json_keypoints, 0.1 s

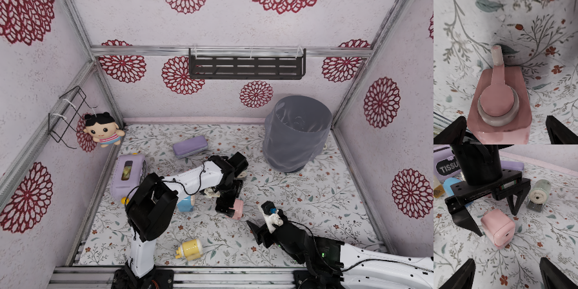R 173 -81 131, 73 52 -44, 59 -81 2, 73. L 249 -3 74, -7 -27 -96, 95 -32 2, 86. Camera -131 59 879, 65 0 -76, 0 -100 0
{"right": {"points": [85.7, -143.9, 184.3, 146.2, -44.0, 130.4, 200.5, -118.9, 131.9]}, "left": {"points": [257.1, 28.9, 189.5, 299.3, -20.1, 75.3, 198.9, 14.1, 72.8]}}

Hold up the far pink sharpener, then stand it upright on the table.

{"right": {"points": [85.6, -143.8, 184.3, 146.3, -44.0, 130.4, 200.4, -118.9, 132.0]}, "left": {"points": [257.5, 27.2, 168.8, 297.9, -16.7, 51.9, 197.0, 17.6, 52.7]}}
